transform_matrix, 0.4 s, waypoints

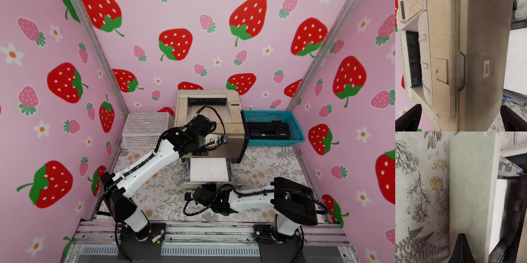R 192 24 48, 66 25 -71, 73 3 69, 0. L 332 33 292, 66 -25 -70, -73 -1 -69, 94. Camera -127 55 888, 64 1 -77, 1 -100 0
right matrix: -0.193 0.726 0.660 0.192 0.967 0.027 0.252 0.024 0.165 0.687 -0.707 0.048; gripper: 0.000
left matrix: -0.168 -0.728 0.664 0.332 -0.967 -0.009 -0.255 0.033 0.191 -0.685 -0.703 0.292; gripper: 0.094

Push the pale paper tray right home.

right matrix: -0.103 0.583 0.806 0.300 0.993 0.014 0.117 0.023 0.057 0.813 -0.580 0.055
left gripper: 0.095
